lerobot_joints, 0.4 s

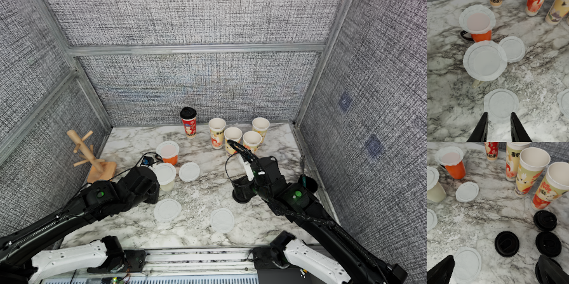R joints 35 44 48 -45 8 7, 218 -177 234, 69 32 -65, 42 -91 1, 93. L joints -52 54 53 -54 -25 -32, 203 158 214, 65 -15 -75, -21 -98 0, 25. Camera -170 -67 874, 66 0 -75, -2 -100 -2
{"right_j1.pos": 35.5, "right_j2.pos": 44.3, "right_j3.pos": 48.3, "right_j4.pos": -44.9, "right_j5.pos": 8.2, "right_j6.pos": 6.7, "right_grip.pos": 100, "left_j1.pos": -51.8, "left_j2.pos": 54.0, "left_j3.pos": 53.1, "left_j4.pos": -53.9, "left_j5.pos": -25.0, "left_j6.pos": -31.9, "left_grip.pos": 27}

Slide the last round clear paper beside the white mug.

{"right_j1.pos": 35.5, "right_j2.pos": 44.3, "right_j3.pos": 48.3, "right_j4.pos": -44.9, "right_j5.pos": 8.2, "right_j6.pos": 6.7, "right_grip.pos": 100, "left_j1.pos": -50.9, "left_j2.pos": 53.0, "left_j3.pos": 53.6, "left_j4.pos": -53.3, "left_j5.pos": -26.1, "left_j6.pos": -29.9, "left_grip.pos": 28}
